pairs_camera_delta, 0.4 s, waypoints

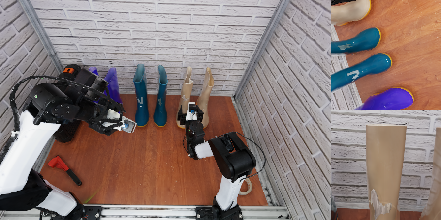R 126 -13 888, 0 -82 57, 100 -2 -3, 79. L -162 34 592, 38 22 90, -36 93 -8, 60. Camera 868, 4 -64 -77

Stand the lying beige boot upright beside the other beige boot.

done
